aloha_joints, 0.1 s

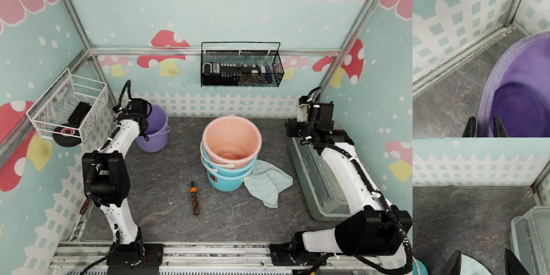R joints 0 79 78 -34 0 1, 415 -304 291, 81 -1 -58, 0 -100 1, 42. L joints 0 108 91 -40 -32 -41, 472 398 175, 47 53 -71, 78 -62 5, 12. Camera -128 59 848, 64 -2 -77, 0 -100 2
[0.001, 1.878, 1.596, -0.699, -0.552, -0.723, 0.13, -0.002, 1.387, 1.359, -0.598, -0.003, 0.012, 0.45]

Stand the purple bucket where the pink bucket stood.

[0.002, 1.869, 1.595, -0.715, -0.569, -0.728, 0.00, -0.002, 1.387, 1.359, -0.598, -0.003, 0.012, 0.45]
